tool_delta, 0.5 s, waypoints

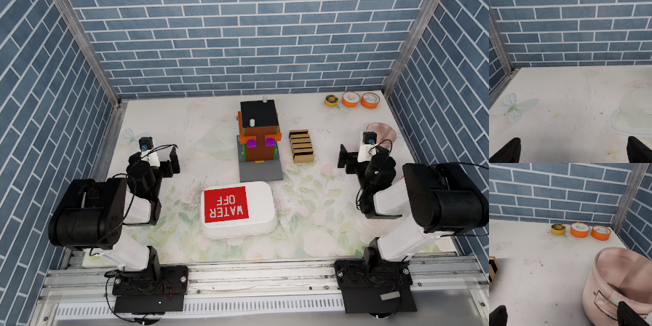R 352 721 556, 6 20 98, 99 -12 -3, 93. L -291 709 542, -5 17 98, 100 2 4, 93. Camera 836, -2 82 57, 100 2 0

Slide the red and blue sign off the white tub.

R480447466533500458489 L455526460478462527492
